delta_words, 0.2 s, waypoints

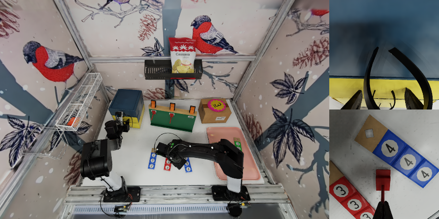R 74 847 281, 14 98 11, 69 -2 -72, 5. L -290 775 550, 9 34 93, 100 0 -10, 54. Camera 899, -1 77 64, 100 1 0

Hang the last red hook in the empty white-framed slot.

R right 16 up 31 away 1 tipaway 1 ccw 3 tipright 5 close 5 L down 3 near 29 cw 1 open 1
